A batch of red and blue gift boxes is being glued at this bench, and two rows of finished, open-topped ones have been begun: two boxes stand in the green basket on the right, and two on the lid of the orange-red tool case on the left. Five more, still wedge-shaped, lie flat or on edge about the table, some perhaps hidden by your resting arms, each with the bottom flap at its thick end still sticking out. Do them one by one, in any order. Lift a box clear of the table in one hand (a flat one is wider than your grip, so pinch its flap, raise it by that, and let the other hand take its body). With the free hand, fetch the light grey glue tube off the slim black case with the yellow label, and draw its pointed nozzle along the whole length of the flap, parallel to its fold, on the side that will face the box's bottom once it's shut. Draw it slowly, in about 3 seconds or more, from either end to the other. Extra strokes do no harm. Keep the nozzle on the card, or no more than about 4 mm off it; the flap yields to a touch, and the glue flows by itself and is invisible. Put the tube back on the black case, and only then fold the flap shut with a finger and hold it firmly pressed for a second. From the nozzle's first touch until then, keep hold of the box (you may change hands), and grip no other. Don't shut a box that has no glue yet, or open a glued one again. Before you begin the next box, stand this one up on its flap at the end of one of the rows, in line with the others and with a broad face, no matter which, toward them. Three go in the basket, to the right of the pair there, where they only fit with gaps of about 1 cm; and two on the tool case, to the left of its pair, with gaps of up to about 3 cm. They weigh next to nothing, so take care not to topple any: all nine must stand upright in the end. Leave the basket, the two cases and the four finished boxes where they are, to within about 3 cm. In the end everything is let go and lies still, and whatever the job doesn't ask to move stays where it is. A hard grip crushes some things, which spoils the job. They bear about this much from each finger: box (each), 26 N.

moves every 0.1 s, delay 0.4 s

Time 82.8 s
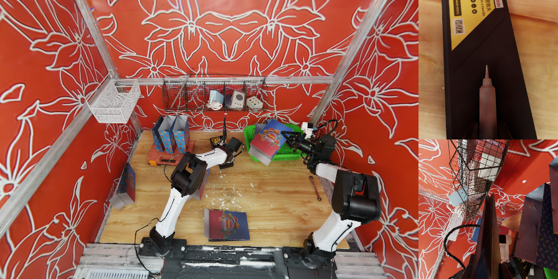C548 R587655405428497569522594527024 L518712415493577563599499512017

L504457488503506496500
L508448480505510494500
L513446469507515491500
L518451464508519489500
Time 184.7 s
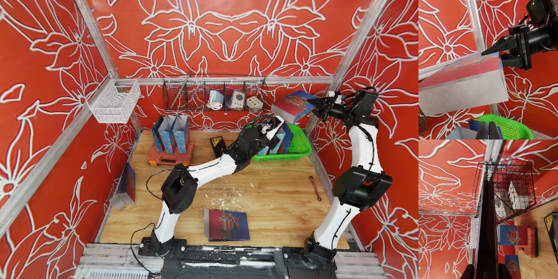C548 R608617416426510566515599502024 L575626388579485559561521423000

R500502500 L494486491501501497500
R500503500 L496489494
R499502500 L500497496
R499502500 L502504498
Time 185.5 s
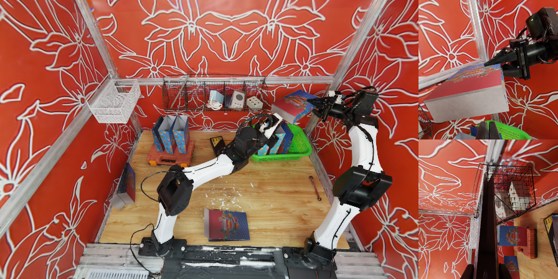C548 R608617416426510566516599503024 L572621386579480558561520423000

L501503501
L501503501
L501503501
L501503501
L501503501
L501503501
L501503501
L501503501
L501502501
L501502501
L501502501
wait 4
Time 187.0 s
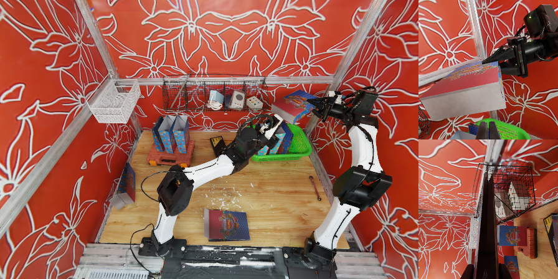C548 R608618416426510566516599503024 L573622386579482558561520423000

hold
hold
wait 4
R501501500500501498500 L494502496498499500538
R503502500501502496500 L489507492495498500538
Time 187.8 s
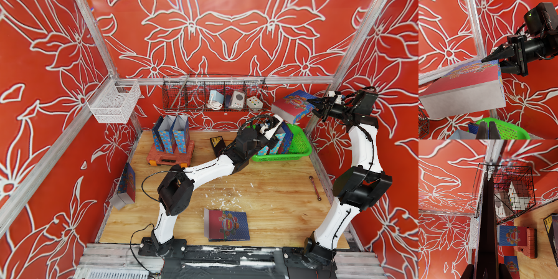C548 R608618416426510566516599503024 L573623386580482558561520423000

R506502500503504491500 L479515484489497500523
R508501500506507487500 L470515476486495500500
R509500501507508486500 L466504475487494498500
R512503502506509485500 L463499476487493496500
R513502501507509483500 L462505477485492496500
R515501500507510482500 L462516478483492498500
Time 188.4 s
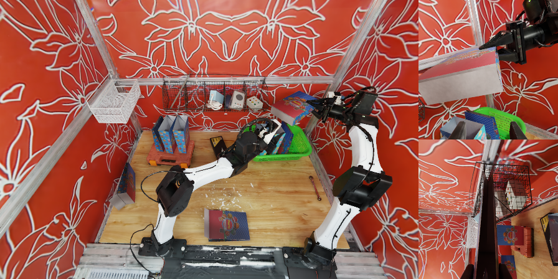C548 R608619415427513567521598504024 L571632383580492560560515422038

R516499500508510481500 L463520477482492500500
R517496499508510481500 L462521477482492500500
R517497500508510481500 L462521477482492500500
R519500501508510481500 L461523477481492500500
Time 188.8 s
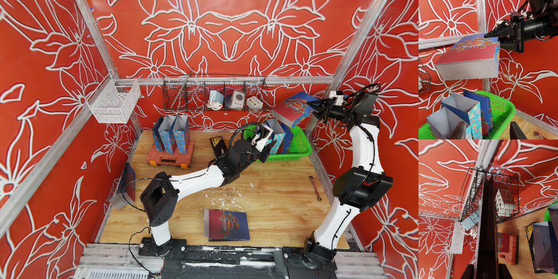C548 R610621416432518571532594507024 L562634375577498564564505423038

R520502502508510481500 L461524477481491500500
R521504503507510481500 L462526477481491501500
R523504505507510480500 L462528477481491501500
R524503506508510480500 L461529477481491501500
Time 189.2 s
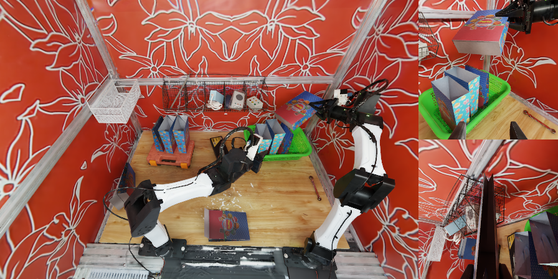C548 R614622416441524577548587510024 L553640367573510567568492427038

R524502505508510480500 L460530477481491502500
R525502505509509480500 L460530476481492502500
R526500506509509479500 L461530475481492502500
R526499506510509479500 L461532475481492503500
